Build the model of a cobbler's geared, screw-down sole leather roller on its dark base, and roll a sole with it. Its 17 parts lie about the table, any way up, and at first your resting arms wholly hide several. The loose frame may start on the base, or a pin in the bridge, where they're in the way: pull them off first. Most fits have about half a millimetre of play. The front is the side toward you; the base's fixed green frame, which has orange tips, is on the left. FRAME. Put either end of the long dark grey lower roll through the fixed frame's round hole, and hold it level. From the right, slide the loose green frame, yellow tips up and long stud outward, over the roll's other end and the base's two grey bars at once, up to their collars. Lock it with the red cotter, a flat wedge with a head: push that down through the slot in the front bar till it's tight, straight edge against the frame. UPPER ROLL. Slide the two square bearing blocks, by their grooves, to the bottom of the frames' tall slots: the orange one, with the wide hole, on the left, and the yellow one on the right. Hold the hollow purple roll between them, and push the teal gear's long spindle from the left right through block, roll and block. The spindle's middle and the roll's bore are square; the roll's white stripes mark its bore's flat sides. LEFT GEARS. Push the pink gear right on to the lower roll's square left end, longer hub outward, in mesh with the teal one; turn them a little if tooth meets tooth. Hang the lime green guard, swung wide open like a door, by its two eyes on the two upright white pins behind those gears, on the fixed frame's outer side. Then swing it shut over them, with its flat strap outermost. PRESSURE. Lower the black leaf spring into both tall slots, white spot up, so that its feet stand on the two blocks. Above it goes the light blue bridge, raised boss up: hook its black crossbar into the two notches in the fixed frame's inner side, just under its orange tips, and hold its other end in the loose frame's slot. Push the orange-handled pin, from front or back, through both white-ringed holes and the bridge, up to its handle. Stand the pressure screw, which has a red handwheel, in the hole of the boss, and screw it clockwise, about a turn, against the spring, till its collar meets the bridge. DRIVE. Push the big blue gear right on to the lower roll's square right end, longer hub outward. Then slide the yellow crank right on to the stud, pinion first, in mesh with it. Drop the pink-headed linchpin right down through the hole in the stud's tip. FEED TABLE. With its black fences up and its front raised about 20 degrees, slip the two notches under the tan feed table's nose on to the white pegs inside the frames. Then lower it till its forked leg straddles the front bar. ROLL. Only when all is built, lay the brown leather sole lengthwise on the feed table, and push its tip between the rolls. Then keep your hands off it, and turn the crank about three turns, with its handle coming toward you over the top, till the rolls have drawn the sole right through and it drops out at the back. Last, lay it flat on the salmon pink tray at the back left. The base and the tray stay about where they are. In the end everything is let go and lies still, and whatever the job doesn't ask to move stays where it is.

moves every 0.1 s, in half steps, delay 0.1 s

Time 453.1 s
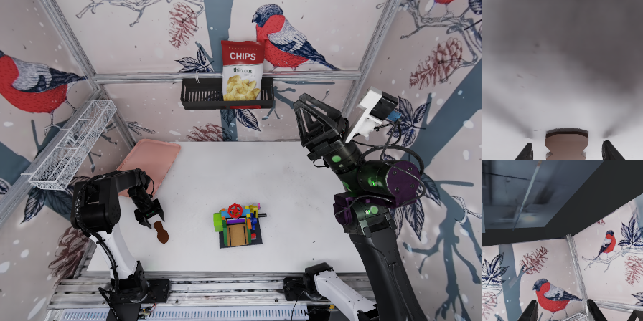C551 R532556334436441549545523586033 L414722343522590463583502555053

L502510501
L502512501
L500500500
hold
